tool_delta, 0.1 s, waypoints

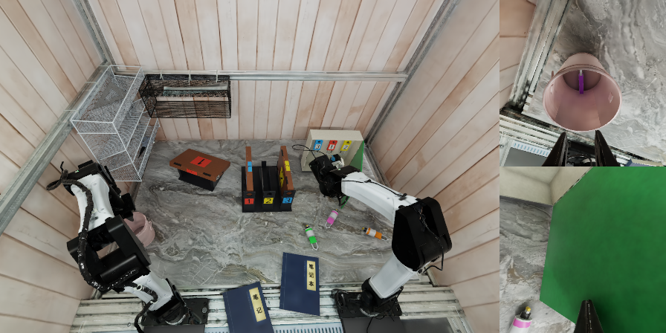R 387 724 486, 69 59 42, 71 -68 -19, 0. L -397 719 340, 0 100 1, 86 -1 52, 25. Camera 878, 1 78 62, 100 -1 0

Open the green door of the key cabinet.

R497513496496500498500 L500500500500499500501
